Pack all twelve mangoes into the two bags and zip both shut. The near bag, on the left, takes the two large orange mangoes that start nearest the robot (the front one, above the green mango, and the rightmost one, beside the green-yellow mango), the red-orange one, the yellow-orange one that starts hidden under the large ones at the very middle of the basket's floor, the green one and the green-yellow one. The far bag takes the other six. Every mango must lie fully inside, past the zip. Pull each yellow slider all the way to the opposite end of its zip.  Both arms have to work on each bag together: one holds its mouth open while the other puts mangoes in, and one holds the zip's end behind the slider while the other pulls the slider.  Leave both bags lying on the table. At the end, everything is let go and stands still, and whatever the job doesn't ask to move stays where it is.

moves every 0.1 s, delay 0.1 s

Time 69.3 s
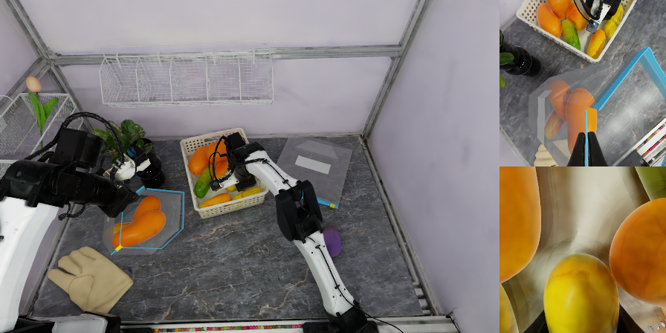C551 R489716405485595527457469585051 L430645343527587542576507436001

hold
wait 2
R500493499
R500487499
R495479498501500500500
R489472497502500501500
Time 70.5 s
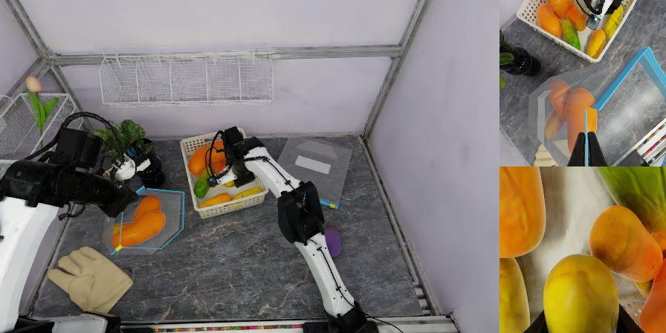C551 R487700404483592535457461581051 L430645343527587542576507436001

R495412482514498512500
R496424465509496510500
R495429454506494510500
R491432447505492510500
R489433442504491511500
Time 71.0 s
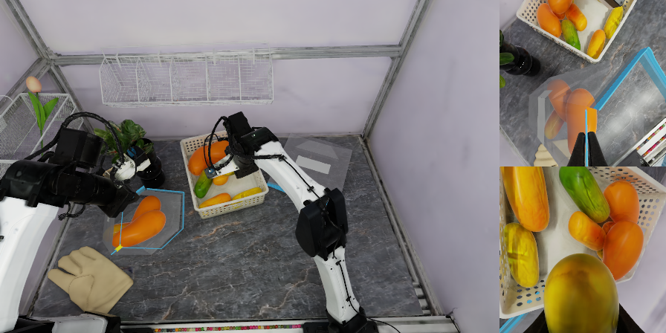C551 R488674392474585545458448574051 L430645343527587542576507436001

R486437438503490511500
R484440436501490511500
R480446434500490511500
R477450433499490511500
R472456432498489511500
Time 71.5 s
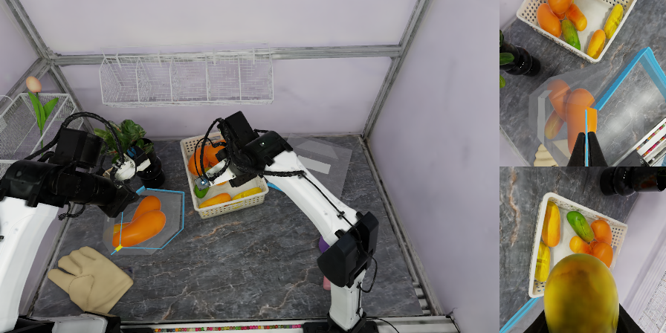C551 R481653368460580545453440565051 L430645343527587542576507436001

R469460432497489511500
R463464435497489512500
R458465438497490513500
R453467443498491514500
R451470448498491514500
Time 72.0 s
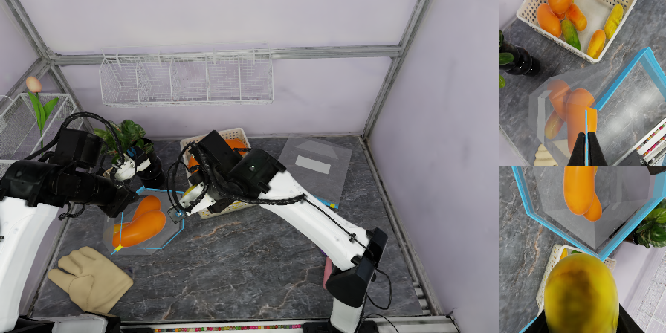C551 R465645342447577535447437558051 L430645343527587542576507436001

R453477460498493513500
R454484471498495512500
R467490486498498509500
R480490495499500507500
R490485501500501507500
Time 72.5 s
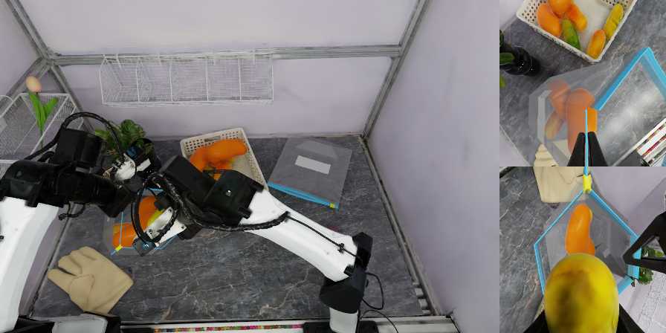C551 R451644329439575527445436554051 L430645343527587542576507436001

R493482502500502508500
R493482502500501508500
R493482502500501507500
R494485501500501506500
R496490500500500504500
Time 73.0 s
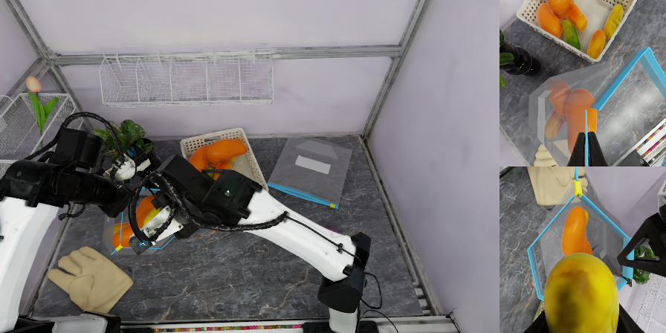C551 R450639329436571529450432554051 L430645343527587542576507436001

R497500500
R499504499
R499504499
R499503499
R499503500
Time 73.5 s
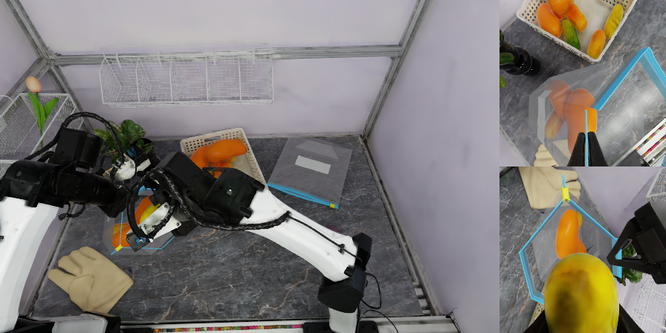C551 R450638329434570529451432554051 L430645343527587542576507436001

R500503500
R500502500
hold
hold
R496510505503504501500
R490519510507508503500
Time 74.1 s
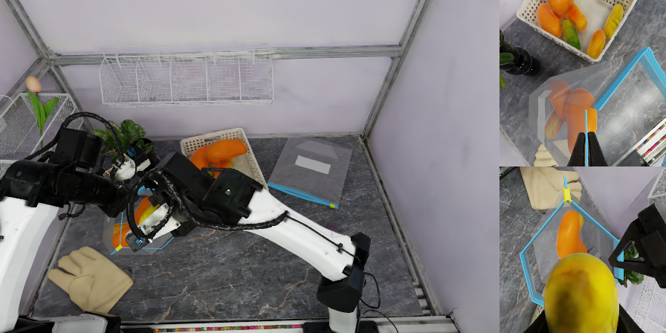C551 R449640329435570528451432555051 L430645343527587542576507436001

R484526515508509503500
R480516520509509505500
R473504522508507508500
R469509524507505507500
R468522524504503503500
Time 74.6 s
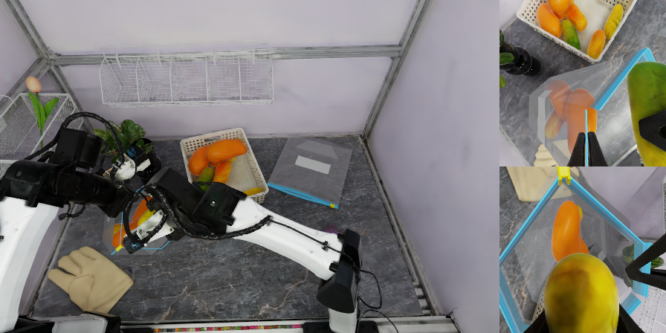C551 R441652335436568536456429555051 L430645343527587542576507436001

R469525523503502502500
R475516519503502502500
R482503517504502504500
R489490512504502505514
R494485509504502505513
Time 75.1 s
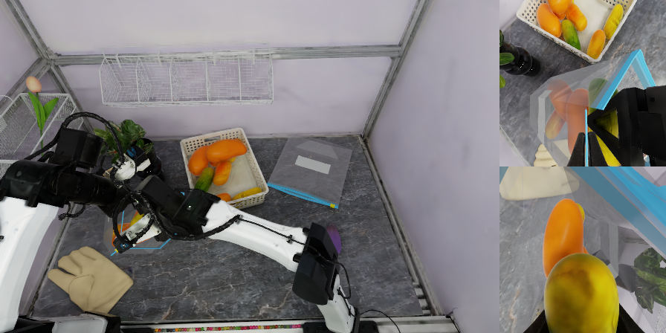C551 R433663340438569537455430555055 L430645343527587542576507436001

R496486507504501504508
R498490506503501502500
R499492506503502502500
R499492506503502502500
R506487501503501501500
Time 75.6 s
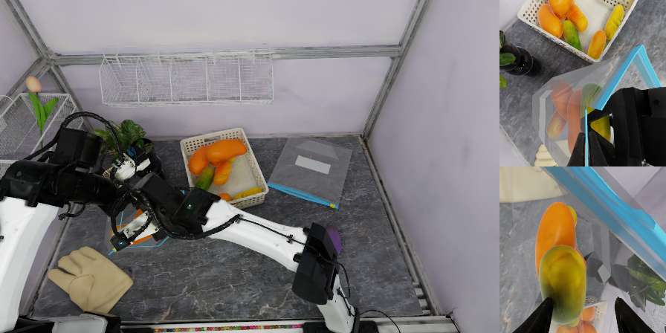C551 R432661341436567537457428555063 L430645343527587542576508436001

R513481495
R523472488
R533463482
R543456473
R548456468
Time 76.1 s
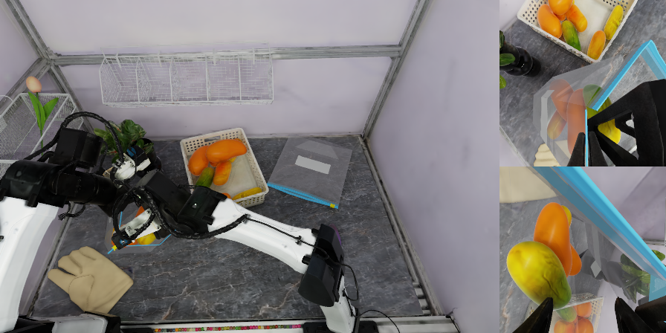C551 R436652338433563539460425553063 L431645343528587542576507436001

R554467472498504497500
R558478477495508495500 L497501501
R558498495489517498500 L494498504
R558513511485526501500 L491496507
R556526524481532503505 L488494510
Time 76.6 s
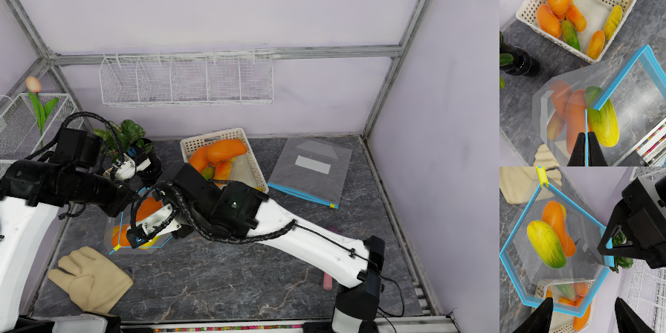C551 R454640334435563543469426560063 L429645344526587541576507436001

R553527532481536506505 L488491510
R547525534482537510506 L490491508
R544523533484537512500 L491491507
R538521536486538515500 L496493504
R534520538488538517500 L500495501
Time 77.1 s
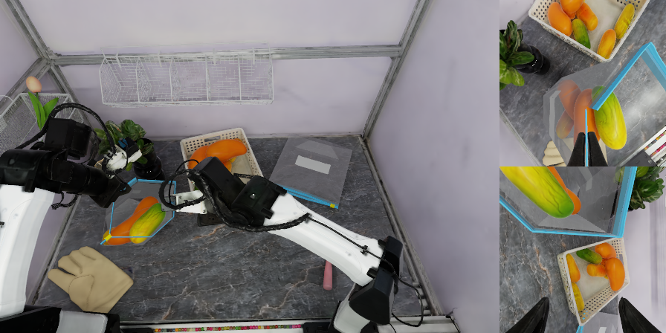C551 R471653350454570554507442581070 L423643349524587542577509437001

R529522540489538518505 L503496498
R525525540490538519505 L503496498
R519530543491539519500 L503496499
R514538545491539518500 L502496500
R511544547492539518500 L502497501
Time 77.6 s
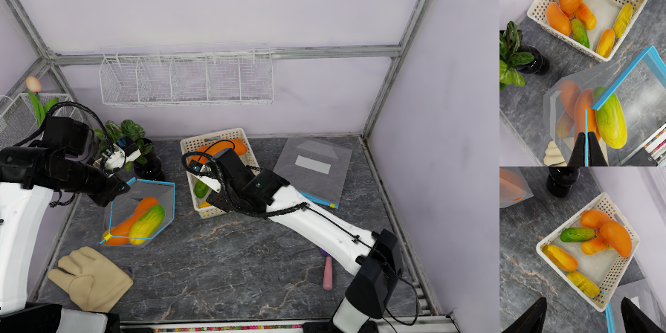C551 R480662367468570564555459572075 L424643348526588541576508436001

R510545547493539518500 L502498501
R507544548496539519500 L502498501
R503543549497540519500 L501499501
R497540551500540520500 L501499501
R494536553502540521500 L501499501
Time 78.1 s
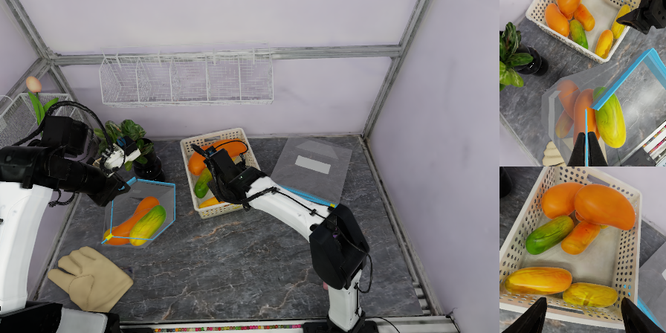C551 R481684387487572568589478541075 L424643348527587541576507436001

R492535550504539521500 L500499501
R492535547504538519500
R492533540504534517500
R493531534503531514500
R501521518502522508500
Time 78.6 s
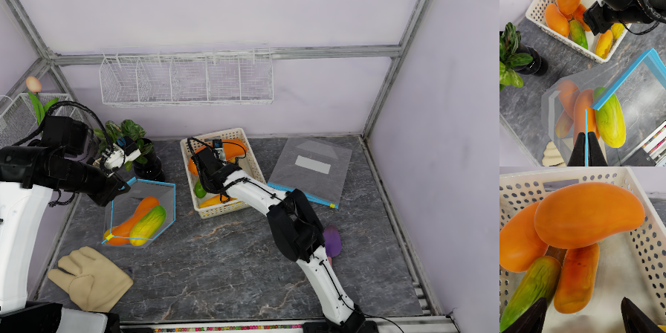C551 R473699406499568573600501500075 L424643348527587541576507436001

R508511506500515503500
R513504496499509499500
R511499497500506498500
R509499497500504497500
R509500497500503496500
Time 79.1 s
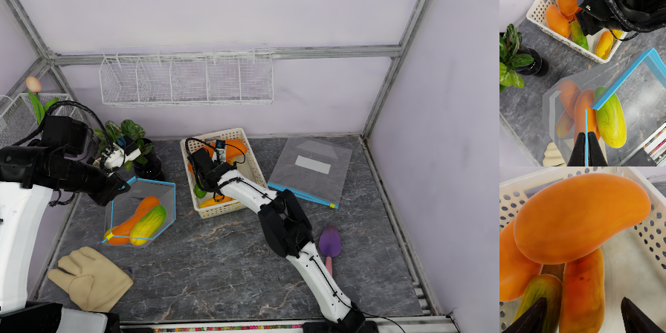C551 R473702409504568573599506489075 L424642348527587541576507436001

R507500497499502497500
R505500497
R503499498
R501499499
R500498500
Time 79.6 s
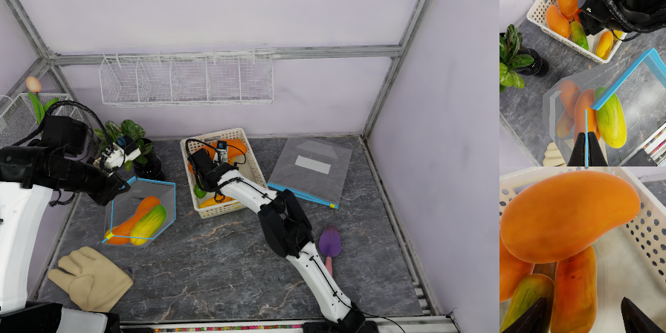C551 R475703408507568573599503487075 L424642348527587541576507436001

R500498500
R499498500
R499498500
R499498500
R499497500
R499498500
R499498500
R499498500
R500497502499500500500
R501497503497501500500
R501498505496501500500
R502504507495501500500
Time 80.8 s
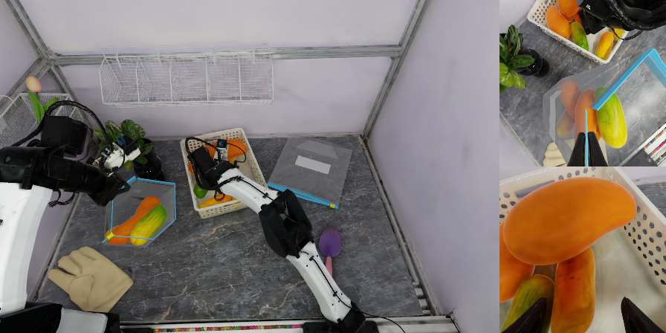C551 R475697409507568573599505487075 L424642348527587542576507436001

R503524507493500498500
R503539507491499497500
R502546509491499497500
R500544511493498498500
R499535509495498499500
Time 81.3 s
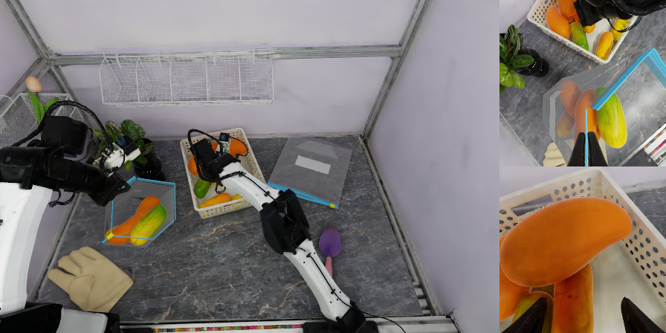C551 R477701414509570571599504484075 L424642348527587542576507436001

R498528507496498499500
R497521504497498500500
R497518502497497500500
R503518499497497499500
R508518498497497499500
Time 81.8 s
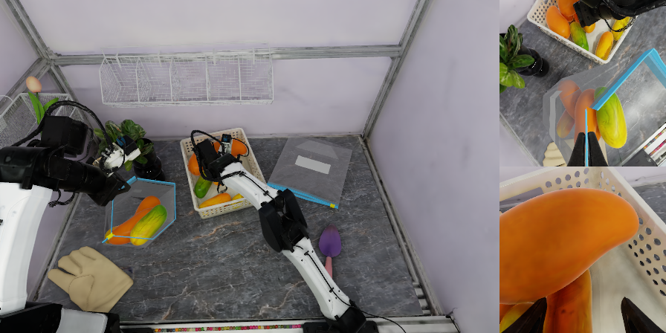C551 R478705416509570570599503484075 L424642348527587542576507436001

R512515497497498500500
R516509496496498499500
R512512497496498499500
R506514498496498498500
R500517497497498498500
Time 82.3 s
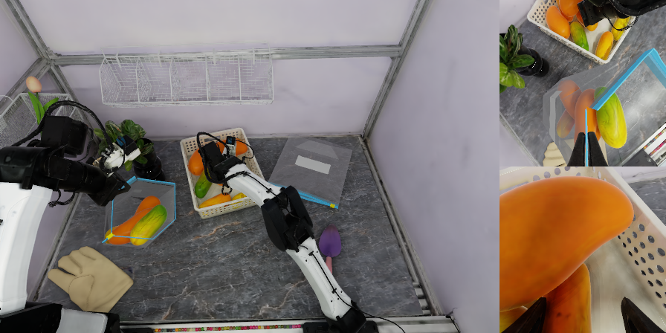C551 R481706416508570571599505484075 L424642348527587542576507436001

R497520496497498498500
R495524495497498498500
R492527495496498498500
R491529495496498498500
R492532496496498498500
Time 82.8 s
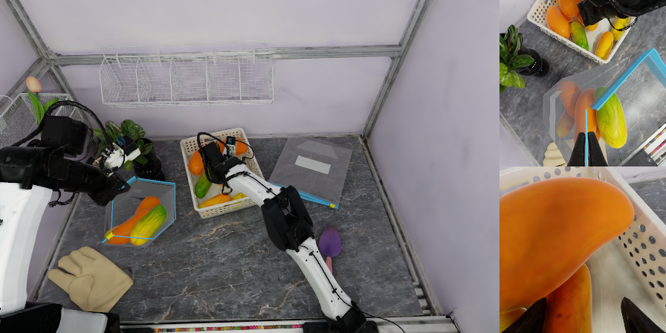C551 R481706416508570571599505484075 L424642348527587542576507436001

R494534498496498498500
R495535500496499498500
R495534499496499497495
R495532497495498497495
R497530495495498497493
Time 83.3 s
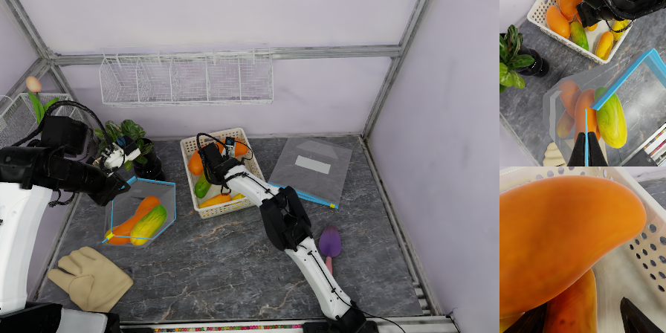C551 R479708417507569572599506485071 L424642348527587542576507436001

R498529494495498497493
R498530494495498497493
R498530493494498496493
R499529493494499496493
R502527492494499496493
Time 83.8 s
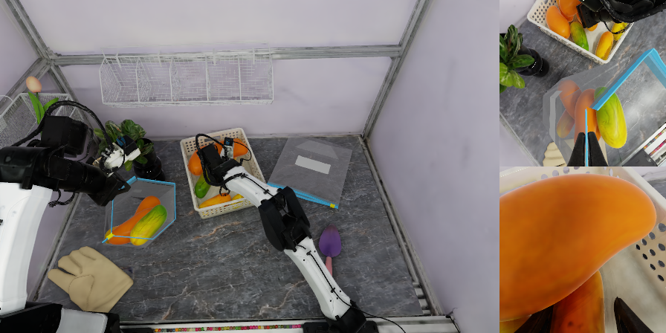C551 R478710417506569572599507485058 L424642348527587542576507436001

R504521493494499496493
R502506496497499499493
R502505496497499499493
R502504497497499499493
R501504497498499499495
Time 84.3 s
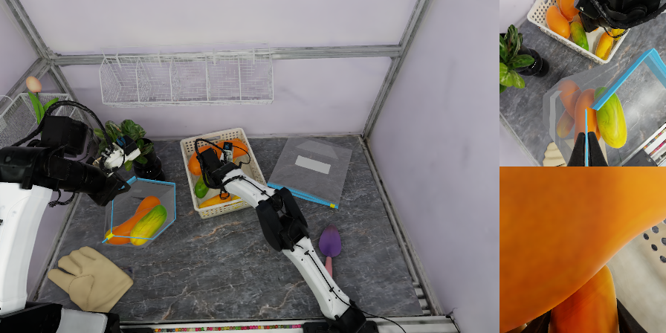C551 R478714416508571570599504485054 L424642348527587542576507436001

R501503497498500499506
R501503498
R501503498
R501503498
R501503498
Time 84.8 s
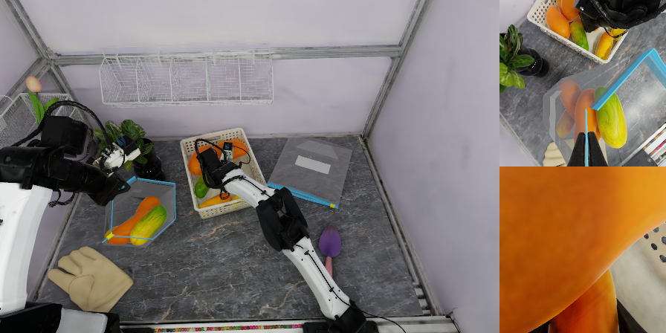C551 R479714416508571570599504486053 L424642348527587542576507436001

R501503499
R500502499
R500502499
R500502499
R500502500
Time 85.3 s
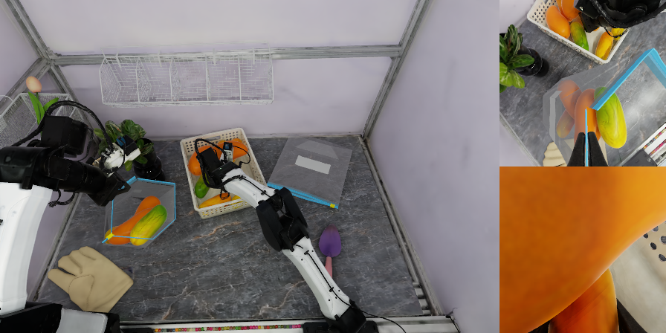C551 R479714416508572569599503486053 L424642348527587542576507436001

R500502500
R500502500
R500502500
R500502500
R500496500
R500489500
R503481493
R505473487
R506451485503500502500
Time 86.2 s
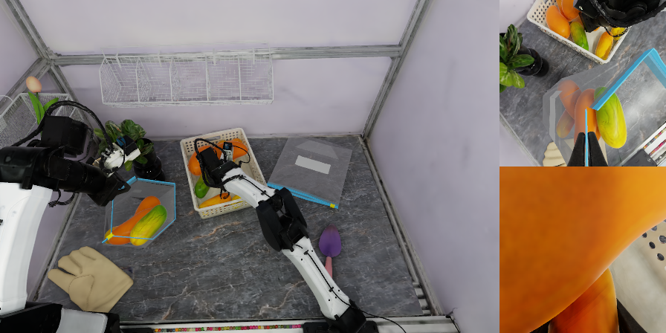C551 R479714415509573568599502485053 L424642348527587542576507436001

R507429485504500503500
R505410488507500505500
R501391495512500508500
R498373499517500511500
R495361502521500513500
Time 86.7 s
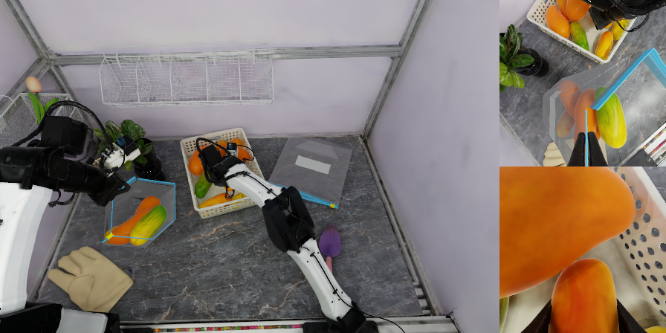C551 R486704407514579560599493486053 L424642348527587542576507436001

R493364491519492511500
R493373479516485506500
R492386465513475500500
R490396458512467497500
R487406454512463495500
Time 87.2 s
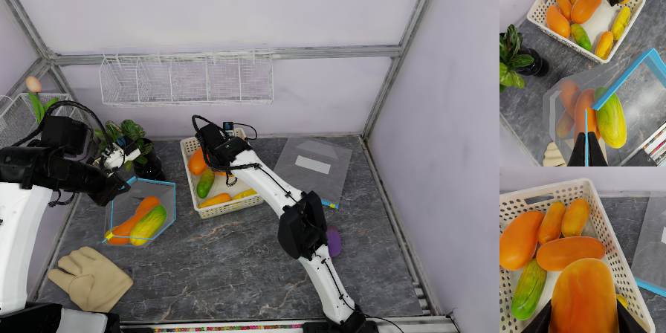C551 R484675396502577564600493506053 L424642348527587542576507436001

R485410455513460495500
R482414457514459495500
R481418457515459495500
R480422457516459496500
R480425456517459497500
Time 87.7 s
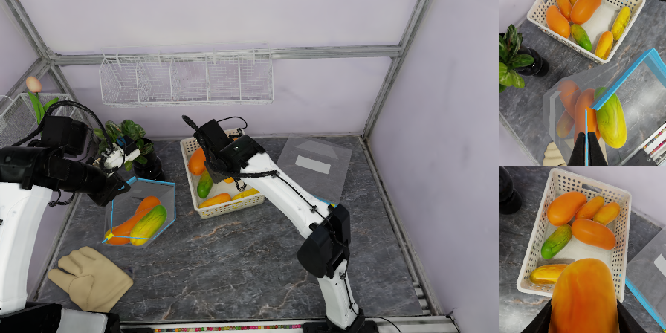C551 R479660377482580558582480553053 L424642348527587542576507436001

R479427456519458498500
R478429456520458499500
R476432456521458500500
R474435457521459501500
R473437458523459502500
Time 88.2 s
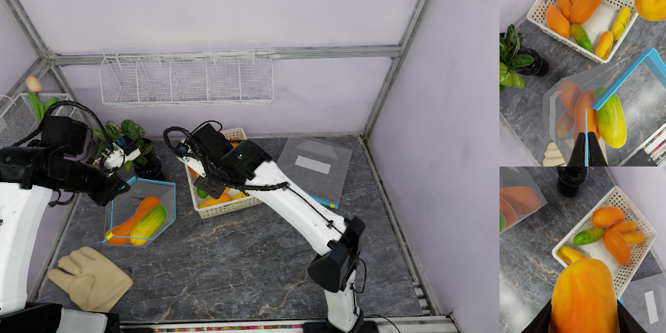C551 R471652360465581547541468585053 L424642348527587542576507436001

R472436459524459504500
R470435460525459507500
R469435461526459509500
R467437462526459511500
R465439462527458513500
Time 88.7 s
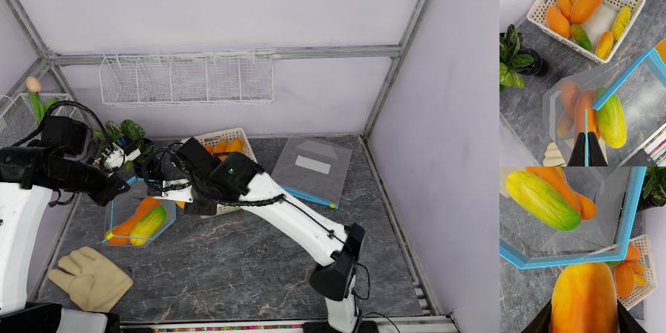C551 R462651345455582535492457590053 L424642348526587541576508435001

R457441457526456516500 L502499502
R448442450525453518500 L503498503
R454440461520463522500 L505497505503500498500
R470440480517477522500 L504497504502500498500
R484444497513490520500 L502498502
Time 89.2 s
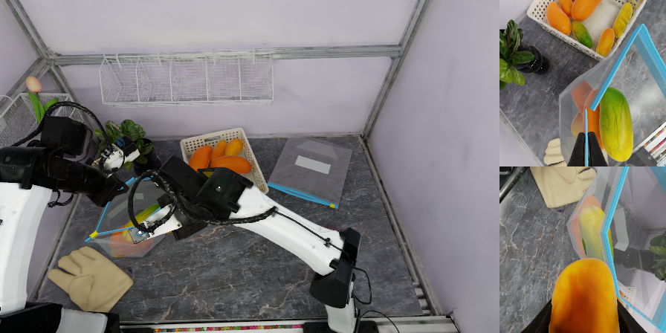C551 R450650329442579520452447570053 L423643348526587542577508436001

R490447504512496519500 L502498500
R491447505511498519500
R491447505510498519500
R493449505509499518500
R494453504508500517500
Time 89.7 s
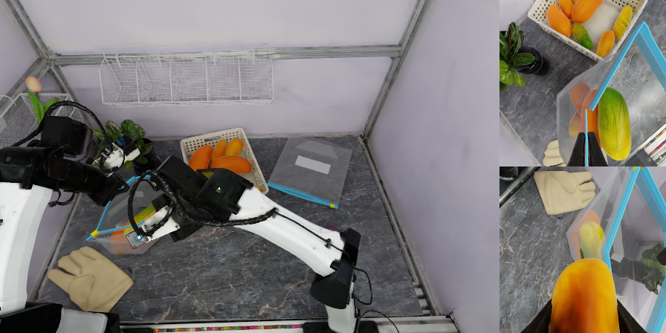C551 R449646329437575520452442566053 L424643348526587542577507436001

R494462505507501514500
R493475505505501510500
R493490505503501505500
R495502504
R497507502
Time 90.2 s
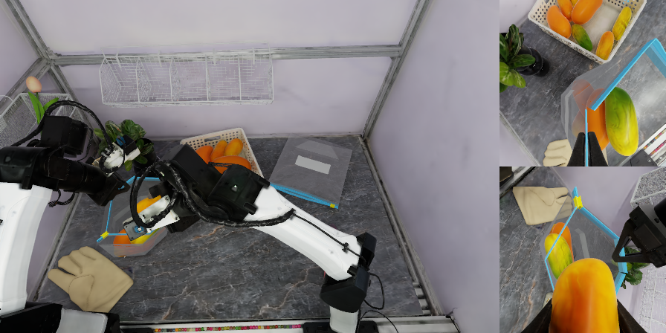C551 R448634330427564525461432562053 L424642348526587542577508436001

R499508502
R499509501
R499509501
R499509501
R499509501
R500508501
R500507500
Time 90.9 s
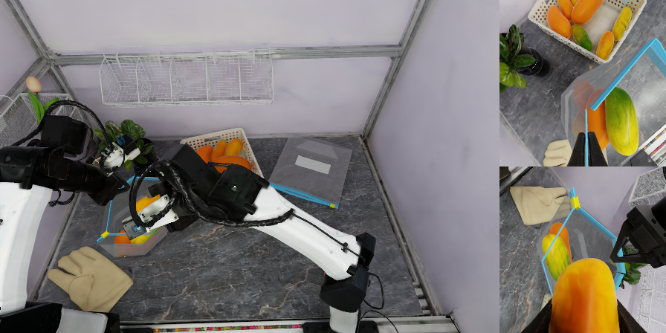C551 R447635330428564525461432562053 L424642348526587542577508436001

R500505500
R501503499
hold
hold
hold
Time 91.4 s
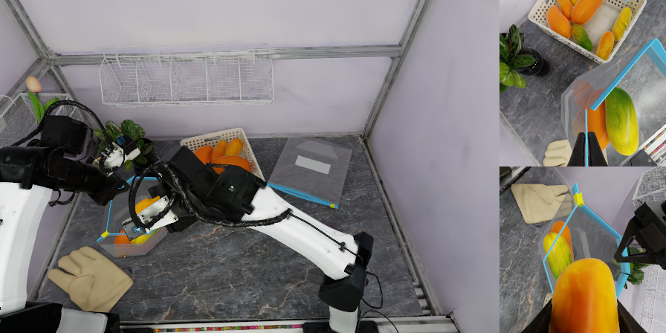C551 R447636330429565525460433562053 L424642348526587542577508436001

hold
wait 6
R505501496 L503502497
R510503492 L508504494
R509500493 L507504494
R510489493502500505500 L506505493
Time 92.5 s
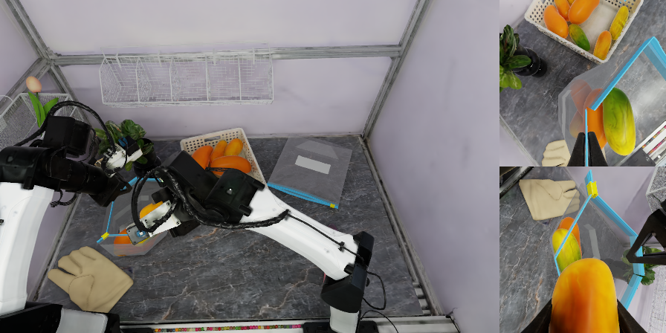C551 R450643329433571523457437565053 L427643347528587540575506434001

R508482493503500507500 L503504494502497501500
R508484492503500506500 L504505494502498501500
R504484494503500506500 L502503496502497501500
R503486495503500506500 L501503498502497501500
R504488495503500505500 L501503498502497501500
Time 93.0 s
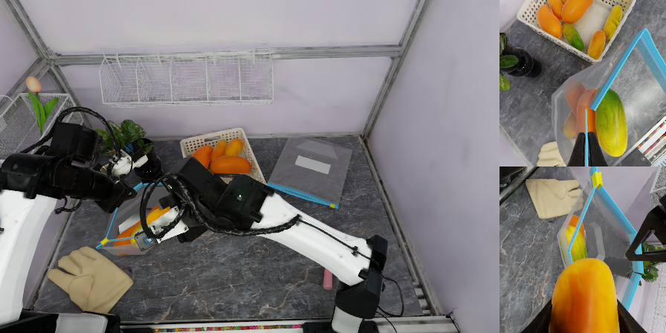C551 R453642327432569524458436564053 L429644344528587540575507434001

R506489494502500505500 L502504497
R506487494503500505500 L502504496
R505486495503500505500 L501503497
R502485497503500505500 L499502499
R500486498502500505500 L498502501
